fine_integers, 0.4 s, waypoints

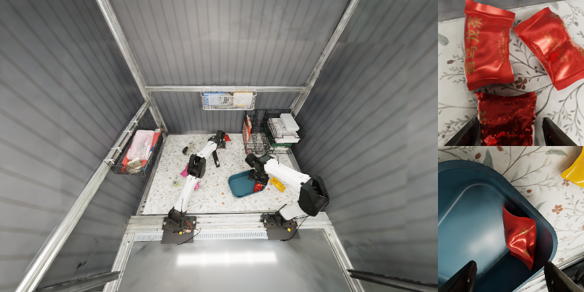R 215 -195 95, -1 -15 -99, -49 -86 13, 69. L 608 46 21, 60 -13 -79, -21 -98 0, 66. Camera -114 66 882, 63 -1 -78, -2 -100 0
21499,-19546,9498,28995,-7646,453,6926,60827,4605,2053,28929,-3009,9967,6595

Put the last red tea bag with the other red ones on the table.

21570,-20265,3799,28926,-7784,405,6980,57171,5856,7578,29410,-2254,8642,6702
